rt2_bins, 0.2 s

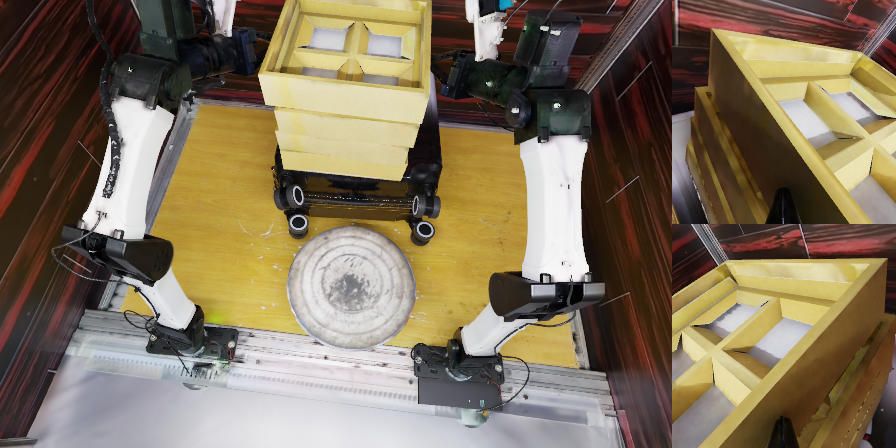R 415 -152 481, 66 69 -30, 58 -72 -38, 0. L 437 128 481, 69 -67 -28, -55 -73 40, 0. Camera -132 -25 914, 46 3 -89, 8 -100 1

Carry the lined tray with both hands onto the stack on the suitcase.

0 136 128 122 128 128 130 255 138 132 121 128 128 132 255
